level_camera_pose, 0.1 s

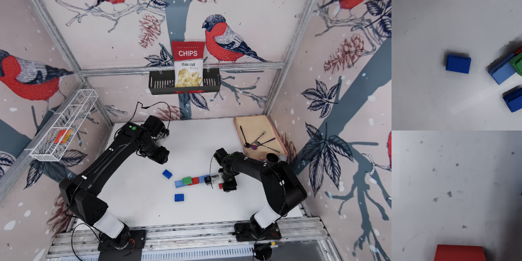R 149 847 356, -1 100 0, -15 0 99, 67. L -183 650 406, 11 97 20, 89 0 -46, 73. Camera 871, -1 75 66, 100 2 0
R537712339499600500485500599067 L454663352511597520589500454073

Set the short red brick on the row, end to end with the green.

R537713340501600499486501599067 L454663352511597520589500454074
